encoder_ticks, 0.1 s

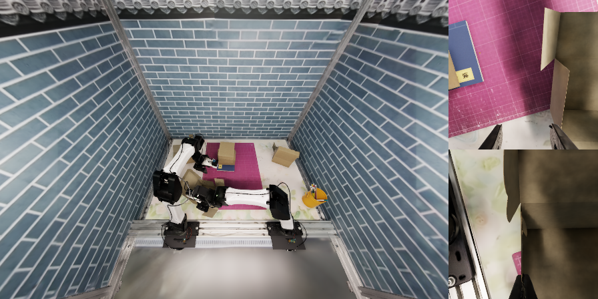R joints 78 117 94 -35 3 4, 119 201 109, 17 52 -84, 95 -31 0, 2. L joints -14 103 96 -83 21 94, 309 170 171, -8 -35 -93, -95 30 -3, 46. Camera -123 62 884, 64 -1 -76, 0 -100 1
2937,3376,3120,1654,2085,2098,2,1887,3223,3146,1104,2287,3120,46

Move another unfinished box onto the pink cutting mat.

2937,3376,3120,1654,2085,2098,0,1887,3220,3143,1088,2296,3120,46
